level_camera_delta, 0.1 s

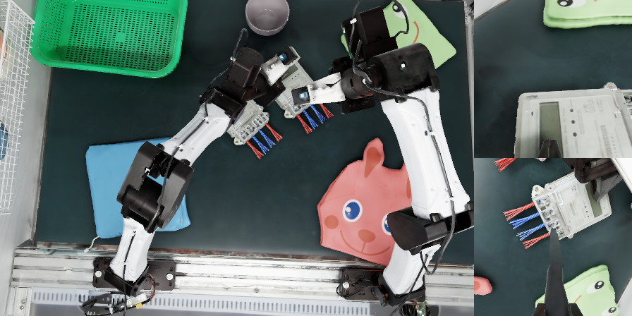R 207 727 244, -10 97 21, -23 -22 95, 18. L 113 877 331, 69 57 45, 54 1 -84, 0. Camera 940, 0 99 13, 100 0 0

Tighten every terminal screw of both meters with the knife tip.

R498501501499500500482 L498510495497501502500
